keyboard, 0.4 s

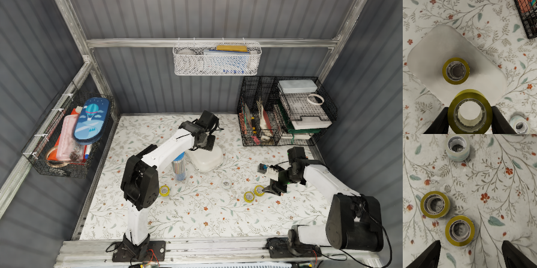R 287 820 384, -51 84 18, 28 -3 96, 70. L 15 734 543, 15 87 47, 95 0 -30, 47. Camera 889, 0 77 63, 100 0 0

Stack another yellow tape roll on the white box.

R> d2 f8 s3 q1 L> a8 f5 w7 x44
